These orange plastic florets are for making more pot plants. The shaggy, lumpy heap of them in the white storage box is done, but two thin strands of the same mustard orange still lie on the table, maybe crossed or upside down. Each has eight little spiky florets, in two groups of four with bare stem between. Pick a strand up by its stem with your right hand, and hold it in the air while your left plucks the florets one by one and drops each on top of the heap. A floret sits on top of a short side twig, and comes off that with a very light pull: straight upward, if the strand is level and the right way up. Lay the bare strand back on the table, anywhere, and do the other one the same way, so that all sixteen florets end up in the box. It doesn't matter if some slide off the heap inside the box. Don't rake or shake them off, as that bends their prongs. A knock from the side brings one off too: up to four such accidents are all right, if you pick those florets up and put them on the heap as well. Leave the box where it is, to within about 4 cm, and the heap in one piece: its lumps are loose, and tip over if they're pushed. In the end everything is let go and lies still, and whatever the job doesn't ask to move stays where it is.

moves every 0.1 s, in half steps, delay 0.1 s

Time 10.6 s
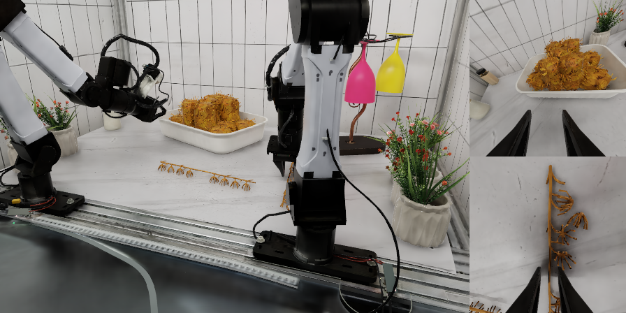C522 R533590451507596527597500476023 L442559501545535582580524446043

R501502496
hold
hold
hold
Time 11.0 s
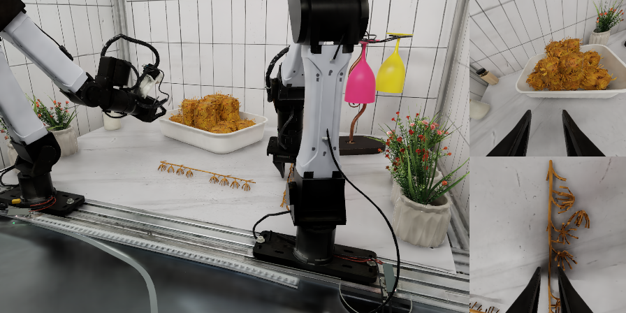C522 R533591450507596526597500476023 L442559501545535582580524446043

hold
R500502498
R499504496
R500504498498500500476
R500502500500500500476
R500500502500500500492
hold
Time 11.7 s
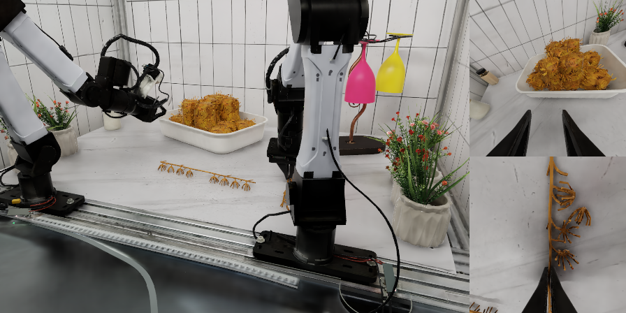C522 R533591450507596526597499476003 L442559501545535582580524446043

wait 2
R497494503502500500497
R493488504504498501497
R483480508508496500497
R473474510511492502497
R472458512515492503497
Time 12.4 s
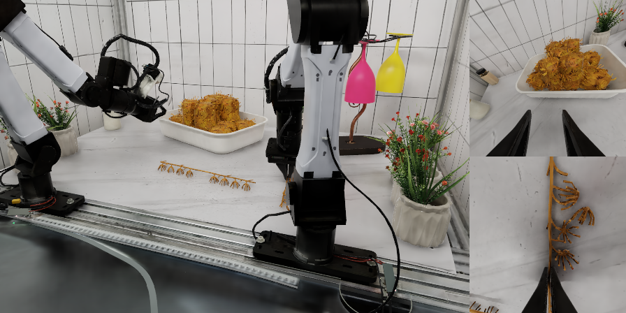C522 R532591450507596526598499478003 L442559501545535582580524446042

R474446514519492502497
R484454510517496502497
R491470506511498502497
R498484500
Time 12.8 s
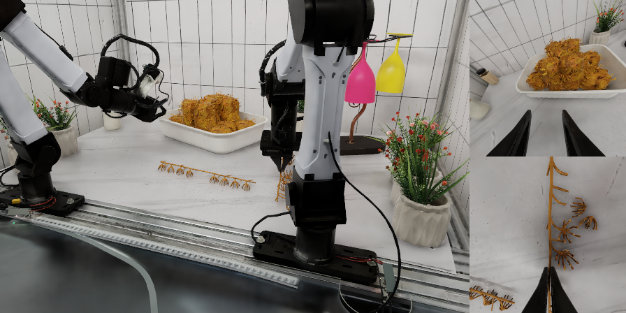C522 R529586451505594532598501482003 L442559501545535582580524446042

R500490500
R498490500
R498490500
R500490500
R500492500
R500496498
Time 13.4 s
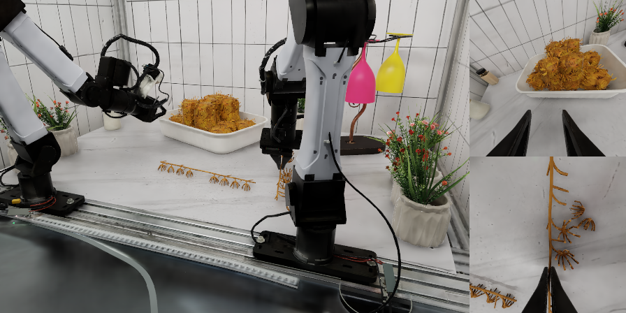C522 R528585452505594534598502482003 L442559501545535582580524446042

hold
hold
hold
R502490498490508510497 L518496490499510504500
R502478500478514521497 L537490480497520507500
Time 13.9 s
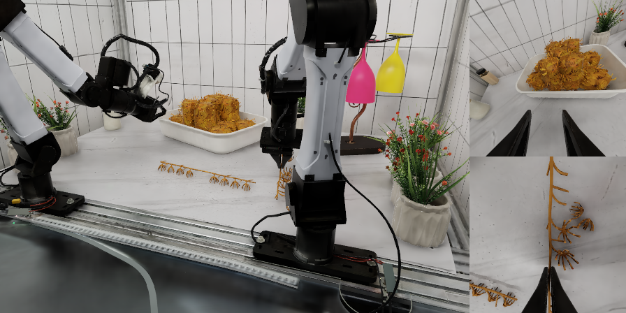C522 R528584451504594534598502482003 L442559501545535582580524446042

R503466505470520531497 L551488471494528511500
R502464510464526534497 L561488462493534514500
R499474494457526536497 L562492458491536516500
R494480481453526537497 L560498454489538517500
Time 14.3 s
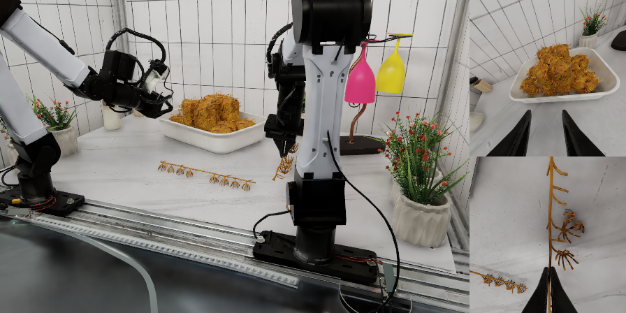C522 R530578455497597525595510472003 L449555499552536577574526438042

R493478477450526535497 L557502453488538519500
R495474477448526534497 L557504451488538519500
R493472479446526534497 L559504450488538519500
R493472477446528532497 L559508450486538519500
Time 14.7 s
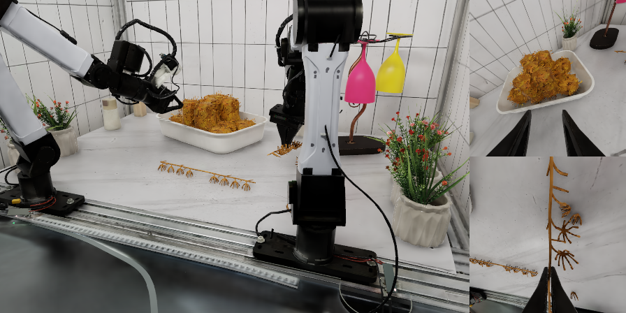C522 R531573456485599507589517457003 L458552495562541567561528426042

R494470473443528531497 L559514450484538522500
R492470471441528529497 L556516449484538522500
R492478471443560519497 L556518447484538522500
R489490468442592506497 L554516447484538522500
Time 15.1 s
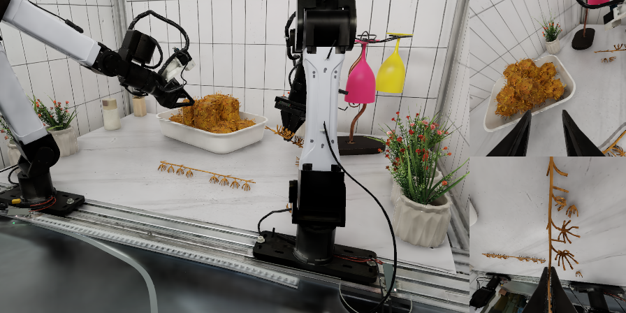C522 R532568457474596490580516442003 L467549490569547555547529416042

R486496466441618494497 L554516447482538522500
R489498478442632488497 L552514446484538522500
R493500487443640484497 L551514444484538522500
R494502491443644482497 L551516442482540522500
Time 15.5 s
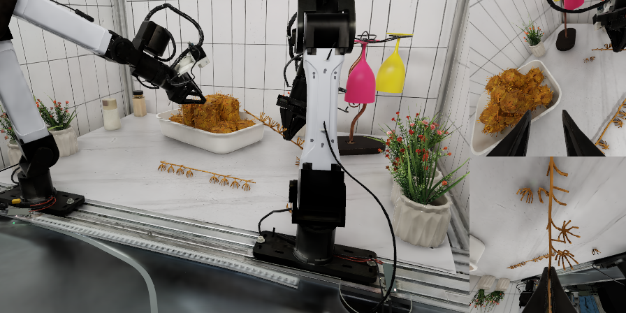C522 R532567454470594484548500412003 L476547486573553543533528410042

R496502493442646480497 L549516444482538520500
R496502493442646480497 L549516444482538520500
R496502493456606487497 L546516441483536518500
R496502493468568495497 L546514441487534515500
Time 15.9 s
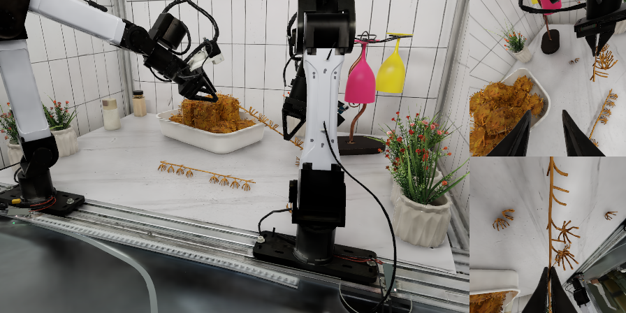C522 R531567454469594484475475406003 L486545481575560527515525404042

R496502493479536498497 L546514441490530510500
R498502492484520501497 L547512445492526508500
R498502492486512503497 L548508447493524506500
R498502492489508505497 L551504450495522505500
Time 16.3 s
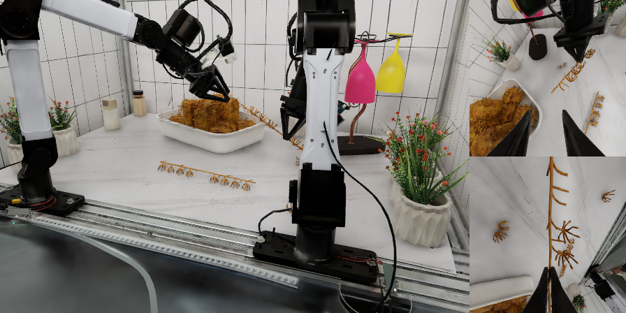C522 R531567454469594484457471415003 L494544475576562518503524403042

R498504492491506504497 L547502453497520503500
R498504492493502504497 L540506459497518503500
R499502494 L531510463497516503500
L520512471495512505500
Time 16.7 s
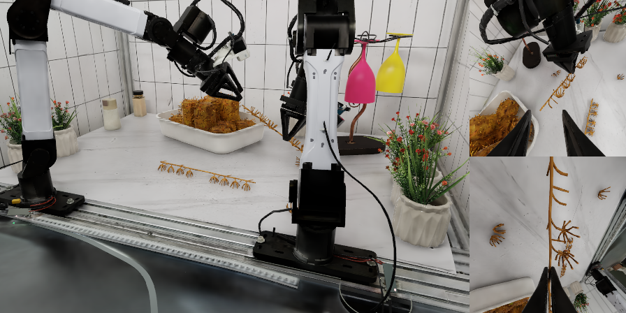C522 R531567453467592481454467418003 L503542470578561512495524403042

L519510473497510503500
L517508476497510503500
L517510476497510503500
L520510477497510503500
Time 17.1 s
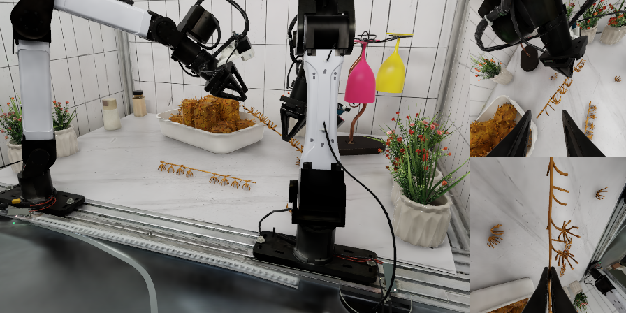C522 R531567453466592480454465418003 L505542468579561510493525403042

L519510475497510503500
L519508475497510503500
L516508478497510503500
L510510481497508503500
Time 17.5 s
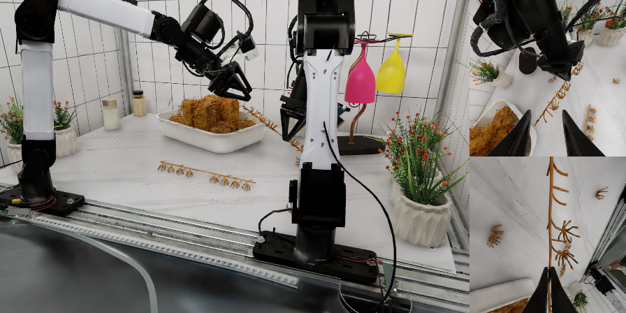C522 R531567453466592480454466418003 L508541467579560509491525404042

L504512483495508505500
L504514483495508505500
L504514483495508505500
L502516483495508505500
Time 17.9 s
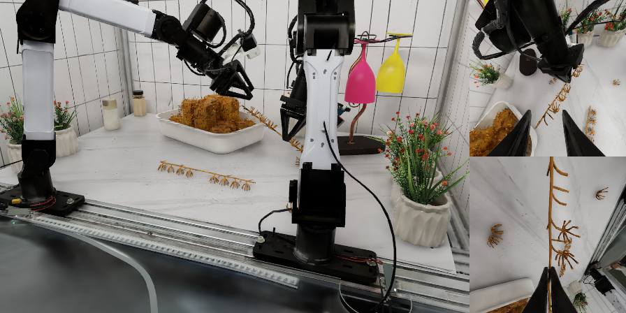C522 R531567453466592480454466418003 L509540467580560509491525404042

L501516484495506505500
L497512488497504505500
L499506494
hold
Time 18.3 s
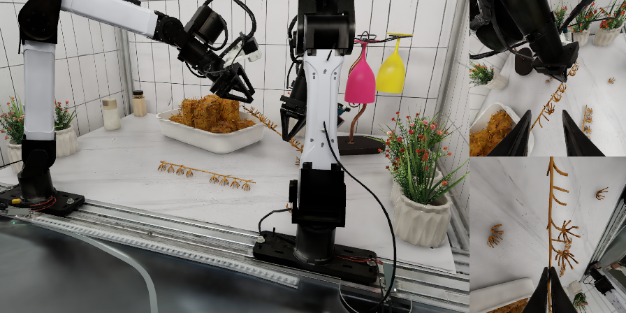C522 R531567453466592480454466418003 L509542464579562505488523403042

hold
hold
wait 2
L515506501499498504500
L527512502497498507500
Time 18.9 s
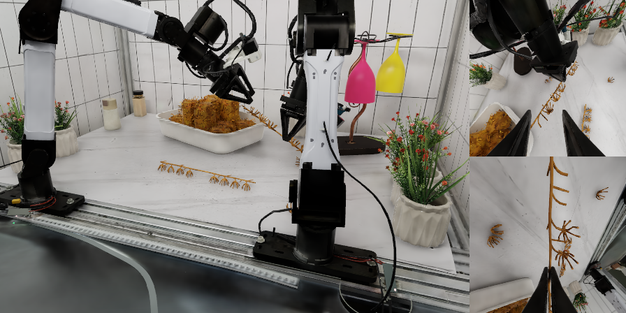C522 R531567453466592480454466418003 L509543464578562504487523403042

L525514501497498507500
L509526504496496509500
L496530509496494511500
L494528511498492509500
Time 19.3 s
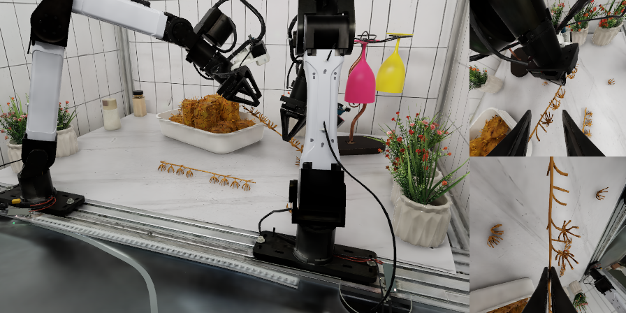C522 R531567453466592480454466418003 L513545464577564502485521403042

L497526513497492507500
L495524513497492507500
L495526513497494507500
L495528513497494507500
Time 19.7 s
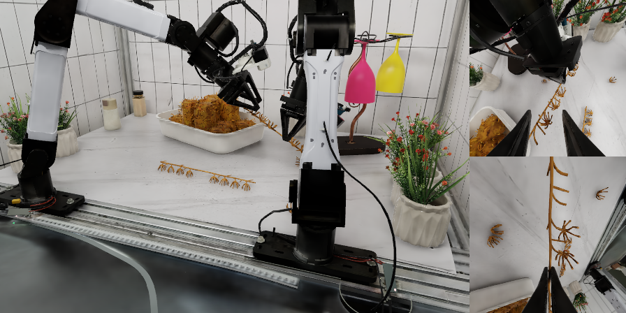C522 R531567453466592480454466418003 L513547464575566502485520403042

L495526513497494507500
L495520513499494504500
L493514514499494504500
L492510512499494504500
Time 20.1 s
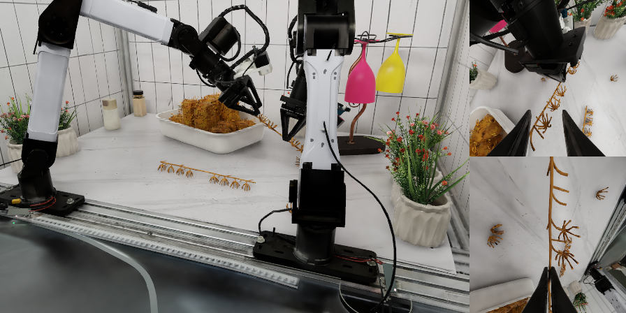C522 R531567453466592480454466418003 L514550464573568501484519403042

L494508511498494502500
L494508511500494502500
L494506511500494502500
L496506509500494502500
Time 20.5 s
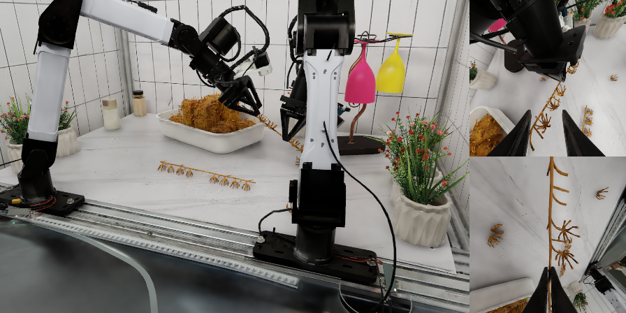C522 R531567453466592480454466418003 L514550464573568501485519403042

L495506507
L497506505
L497506503
L498504500
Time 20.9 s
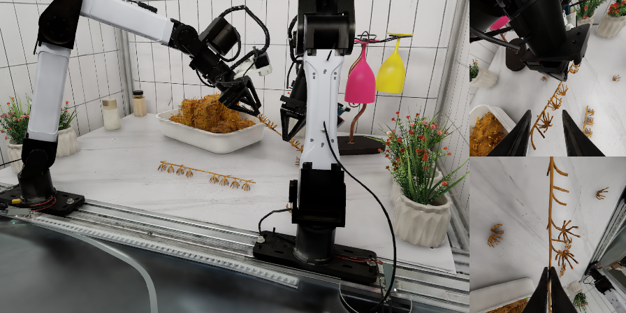C522 R531567453466592480454466418003 L513551465573569503486519403042

L498504500
L498504500
L498504498
L498504500
hold
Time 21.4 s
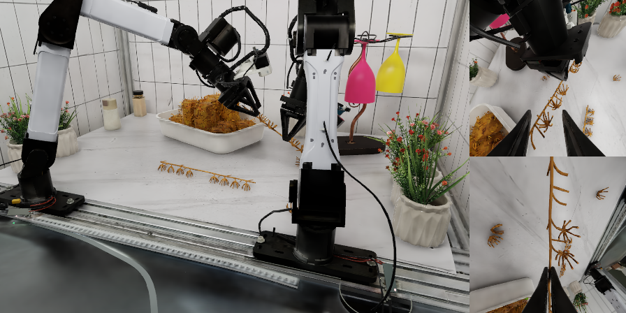C522 R531567453466592480454466418003 L513551465572569503487519403042

hold
hold
L499498504500500500460
L500498508500498500460
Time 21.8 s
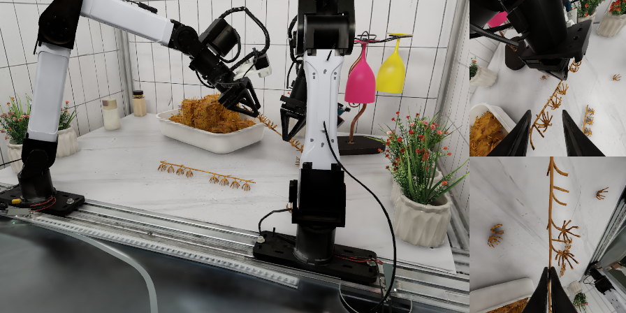C522 R531567453467592480455466418003 L513551465572569503487518403031

L499498506500500500481
L501496504500500500483
L505490503500500498483
L509484504501500496483
L513476505503500493490
L520468506502502491490
L522464506504502491490
L522460506504502491490
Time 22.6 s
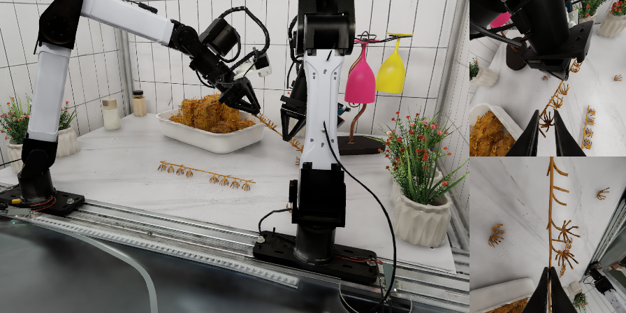C522 R531567453467592481454466418003 L513551465573569504487519403019

L502460528504496491490
R497498497 L485462552504488491490
L465470573503482493490
L454470580503480493490
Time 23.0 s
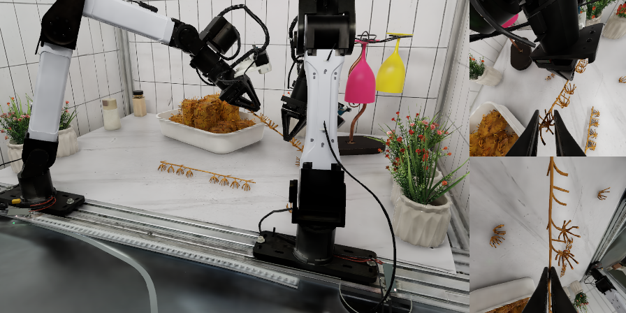C522 R531567453467592481454466418003 L513550470573568506491519402019

L449472575503480495490
L444474570502478498490
L444470570503478497490
L442472570503478497490
